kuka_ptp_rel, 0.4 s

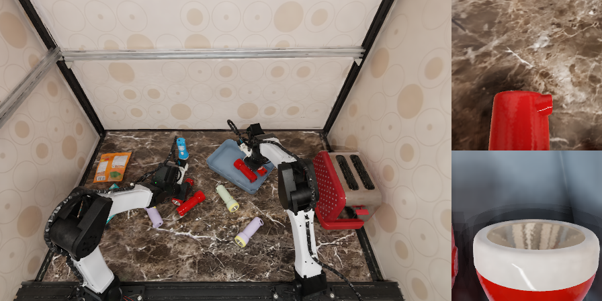R joints 15 134 108 -48 4 -27, 509 -196 25, 30 0 -95, 61 -76 20, 35. L joints -27 102 52 0 3 -7, 387 106 40, 55 -33 -77, -38 -92 12, 48. Camera -125 -51 885, 64 -1 -77, -2 -100 0

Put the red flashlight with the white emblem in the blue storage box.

R: PTP_REL {A1 -0.01, A2 -0.36, A3 -1.38, A4 1.08, A5 -0.11, A6 0.03}
R: GRIP(45.6)
L: PTP_REL {A1 -0.05, A2 1.00, A3 -0.18, A4 1.17, A5 -0.04, A6 -0.04}
L: GRIP(49.1)
